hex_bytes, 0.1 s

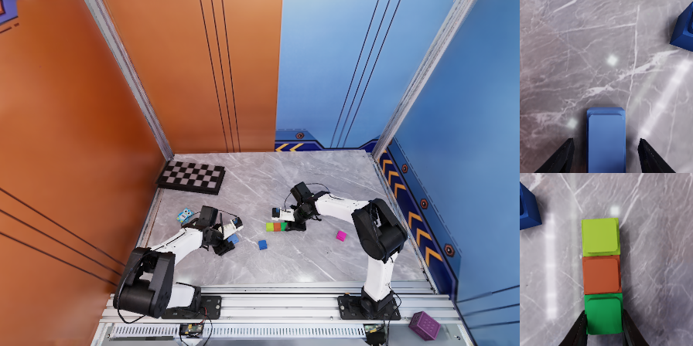R 110 878 426, -44 90 1, 4 0 100, 31. L -139 881 359, 39 89 23, 53 -1 -85, 61. Camera 900, -1 77 64, 100 1 0

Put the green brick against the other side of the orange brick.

800800800800800800C12800800800800800800628
